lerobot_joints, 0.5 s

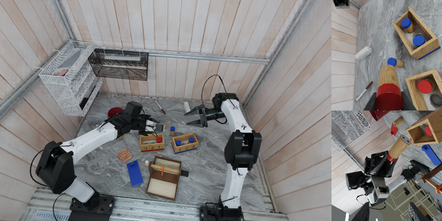R joints 4 120 113 -93 -72 23, 366 -118 261, -13 95 -30, -53 -32 -79, 47. L joints -29 90 68 -20 24 69, 350 32 203, 40 -68 -61, -80 7 -60, 29. Camera -106 -41 880, 64 4 -77, 9 -100 2
{"right_j1.pos": 4.3, "right_j2.pos": 120.3, "right_j3.pos": 113.4, "right_j4.pos": -93.4, "right_j5.pos": -71.7, "right_j6.pos": 23.0, "right_grip.pos": 51, "left_j1.pos": -28.9, "left_j2.pos": 89.5, "left_j3.pos": 67.5, "left_j4.pos": -19.5, "left_j5.pos": 23.6, "left_j6.pos": 68.8, "left_grip.pos": 32}

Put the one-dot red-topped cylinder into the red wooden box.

{"right_j1.pos": 4.3, "right_j2.pos": 120.4, "right_j3.pos": 113.6, "right_j4.pos": -95.6, "right_j5.pos": -71.6, "right_j6.pos": 22.9, "right_grip.pos": 52, "left_j1.pos": -34.9, "left_j2.pos": 117.5, "left_j3.pos": 112.9, "left_j4.pos": -78.8, "left_j5.pos": 3.4, "left_j6.pos": 44.6, "left_grip.pos": 20}
